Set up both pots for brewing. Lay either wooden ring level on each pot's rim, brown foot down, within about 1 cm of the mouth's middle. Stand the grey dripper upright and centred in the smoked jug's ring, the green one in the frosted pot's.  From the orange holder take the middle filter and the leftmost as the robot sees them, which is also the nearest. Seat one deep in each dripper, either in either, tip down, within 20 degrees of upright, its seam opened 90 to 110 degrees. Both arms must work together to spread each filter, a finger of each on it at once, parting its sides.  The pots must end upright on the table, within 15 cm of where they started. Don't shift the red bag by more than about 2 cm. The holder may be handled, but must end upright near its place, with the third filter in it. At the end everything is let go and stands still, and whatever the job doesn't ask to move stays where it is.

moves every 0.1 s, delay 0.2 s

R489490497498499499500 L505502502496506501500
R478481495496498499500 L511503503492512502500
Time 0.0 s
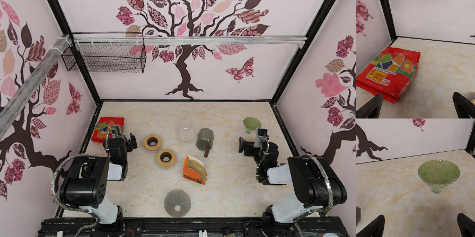C550 R593699384498533595600509499095 L431696387475531592597502525094

R480478496497499499500 L511502504493512502500
R477474498497499499495 L512495506495513503493
R477479496494501499495 L512493507495514503493
R470478493492500498500 L513492508494515503495
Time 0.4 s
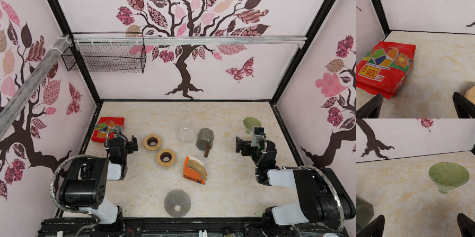C550 R587694382494534594600508503094 L433699387482539590598504517093

R480480495495502499500 L510491507497512503500
R481483495494503498500 L511492506496512503500
R478487493492503498500 L512494505495513503500
R467481491492501498500 L512492507495514503500
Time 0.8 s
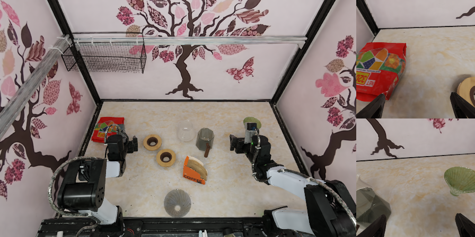C550 R577687381491539592600506507091 L436700388492545589600507505087

R478480495495502499500 L509489507497511502500
R479483494495503499493 L510492505496512502492
R477487492494503498493 L511493504495513502492
R466485490493501498500 L513492506495515503500
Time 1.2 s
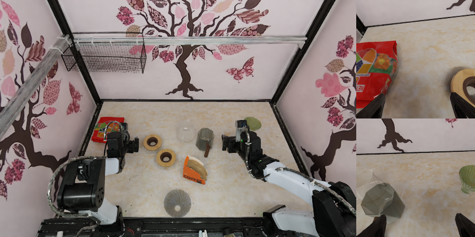C550 R566684379489546588599504510089 L439701388501551586599509494086

R475486494495502499500 L510491505497512502500
R478493494494503498495 L510493504496513502500
R476497492493503497495 L511496503495513502500
R464496491492501497500 L512496505494515503500
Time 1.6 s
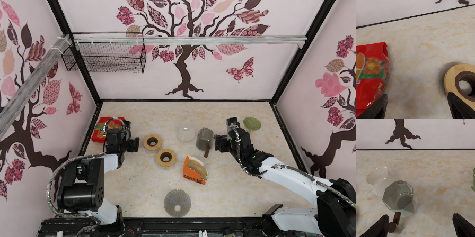C550 R556680376487551585599504513083 L442701389509557582598510482080

R474493494495502498500 L510497504495512502500
R476494494495503498500 L510501503494512502492
R475496493495503497500 L511503501492513502492
R464496491494501497500 L513502503491515502500
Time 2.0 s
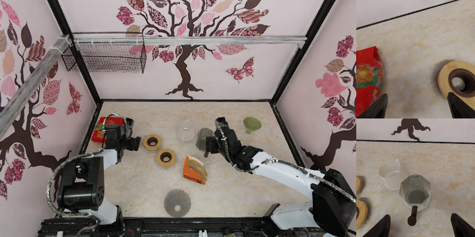C550 R544680373486558580599502516080 L445700390517561577595511471078

R475495494496502498500 L510500503494512502500
R476496494495502498492 L510501501493513501500
R475496493495502497492 L511504499492513501500
R463496491494501497500 L513503501491515502500
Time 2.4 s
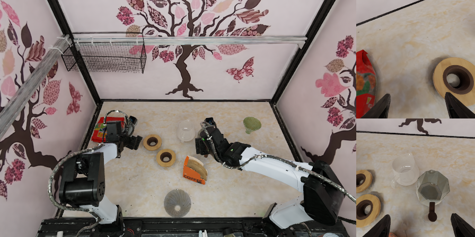C550 R533681371485563576598501519078 L447701391523567571591511460073

R473496492495501498500 L510501500494512501500
R476498492495502497500 L512501499493513501492
R475500491494502496500 L513502498492514501492
R464500490494500496500 L515502500491516501500
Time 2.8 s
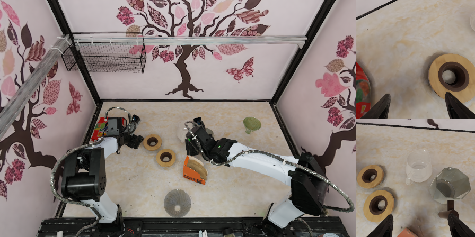C550 R522681368484568571598501522072 L450702392529572563586510450071

R474500491495500497500 L512501499493512500500
R478505491495501497492 L513503496492513500500
R476509491494501496492 L515503496491514500500
R465513489493499497500 L518503498490516501500
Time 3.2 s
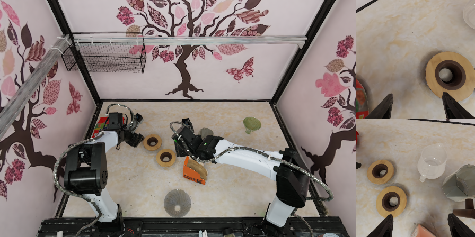C550 R511682366484573567597500524071 L451703393533577555580508441065

R473511489495499497500 L516501497492513500500
R478516489494499497500 L517505495492513500493
R477518490494500498500 L518509495491513499493
R469523490494499498500 L520512499491514500500
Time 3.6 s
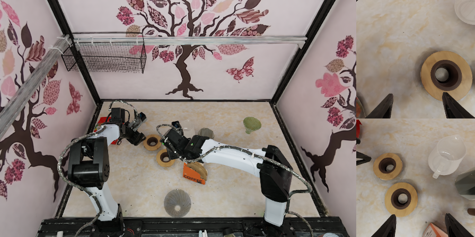C550 R502686364485577562597498526065 L454704394536581546573506432064

R476519490495499498500 L518509498493512499500
R478522489495498498495 L516511498495508498500
R478522491495499499495 L516512499496506498500
R472526491495499499500 L516516503497504498500
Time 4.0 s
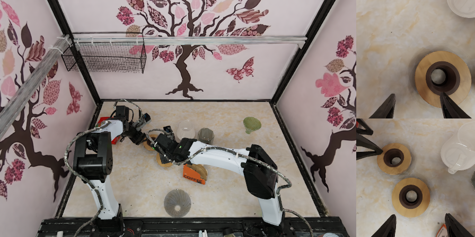C550 R494694362485580558596498528064 L458708395539585537566502425059

R477522491495499499500 L515511504499504498500
R481522493496499499500 L510503505500503498500
R485519496496499499500 L506497505501502498500
R485518500 L505496504
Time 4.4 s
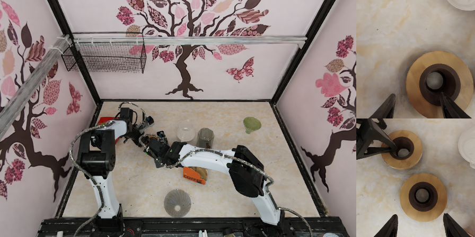C550 R487702360485583554595498530060 L461713394540586532564499423059

R486516499 L505497503
R489514501 L505497503
R490509503 L505498502
R491506504 L505499500
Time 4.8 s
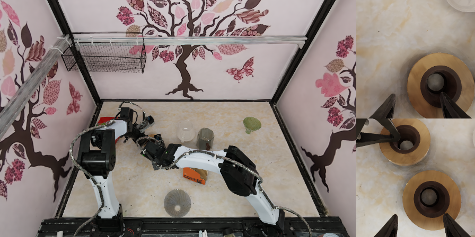C550 R484709361486585551595497531060 L461713395540586533564500423059

R492505504 L504500498
R493506505 L502500498
R494507506
R494507507
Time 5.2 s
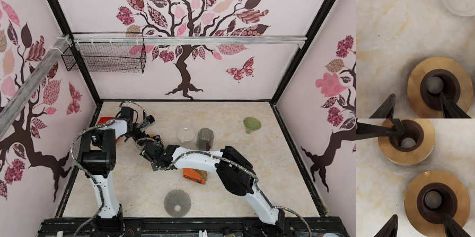C550 R482712361486585551595497531060 L462712396541585533563499422059

R494504505
R495501504
R496499503
R496498503
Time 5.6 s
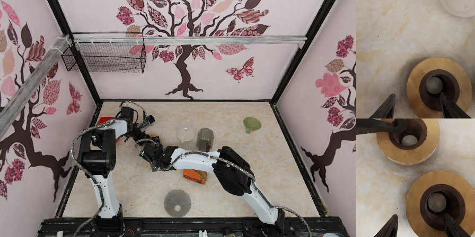C550 R481714361485585551595498531060 L462712396542585533563499422059

R497498503
R497499503
R499500502
hold
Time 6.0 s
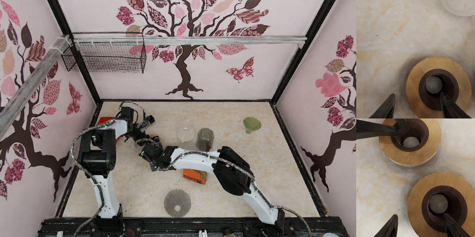C550 R480714362484584551595499531060 L462712395542585532563499422059

R502502501
hold
hold
hold
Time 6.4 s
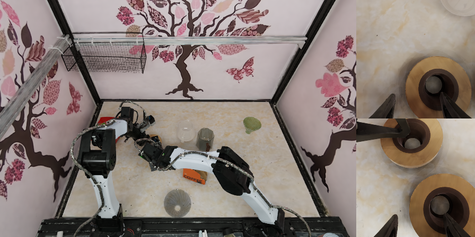C550 R480714362484584551595499531060 L462712395542585532563499422059

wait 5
R499504504 L502504503
R497508507 L505509506
R496512510 L507513508
R496514509 L509514509
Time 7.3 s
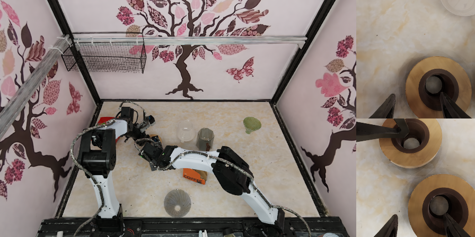C550 R480714363485584551595498531060 L462713395542585532563498422059

R496509506500500501495 L507508508502499500495
R495502503500499502495 L503502508503498500495
R494498501500499503492 L501498507503498500492
R495498501500499502492 L500499506502498500492
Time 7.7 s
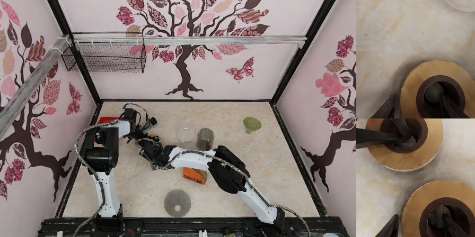C550 R481719365487585551595496530057 L465717396542585530561497421056

R495498501500500502492 L500499504502498500492
R495498501500500502492 L500499504502498500492
R497500500500500502492 L500500503501499500492
R499501499500500501492 L500501501501499501492
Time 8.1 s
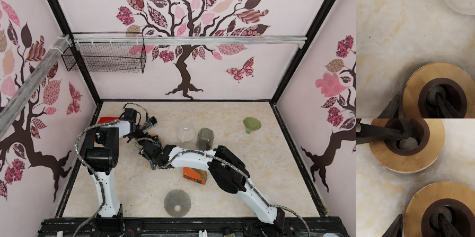C550 R480718366486585551595497531046 L465717397543585532562498422044

R499502499500500501492 L500501500500500501492
R501502499500500500492 L499502499500500501492
R502503499500500500492 L499502498499500501492
R502503499500500499492 L499502498499500500492
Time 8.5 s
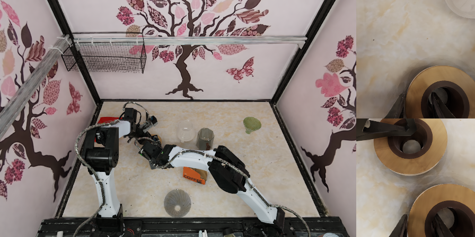C550 R479717366485585551595499531034 L465716398542584533563499422033

R502503498500500499492 L499502498499500500492
R503503499499500499495 L499502498499500500495
R503503498499500499495 L499502498499500500495
R503488498499500499506 L500488498499500500506
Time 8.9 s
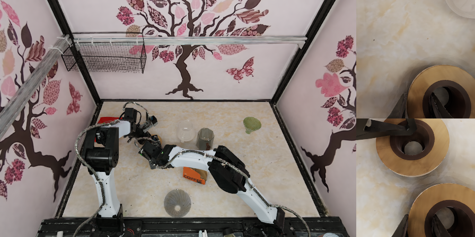C550 R478717366484584551595499531030 L465716398542584533563499422029

R503473498 L500474498
R508456499499501499500 L508459499
R512439501 L515444503501498500500
R515427505502503502500 L527440507503497500500
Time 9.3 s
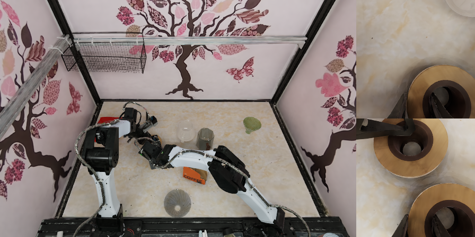C550 R479717365486585550595497531030 L465716397542586531563497422029

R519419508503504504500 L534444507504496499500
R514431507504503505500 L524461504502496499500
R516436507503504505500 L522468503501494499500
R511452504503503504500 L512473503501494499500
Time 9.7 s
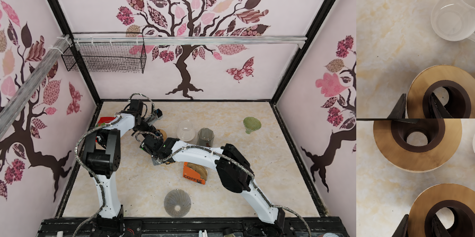C550 R484706366489587549595495529030 L473704399541586532563499422029

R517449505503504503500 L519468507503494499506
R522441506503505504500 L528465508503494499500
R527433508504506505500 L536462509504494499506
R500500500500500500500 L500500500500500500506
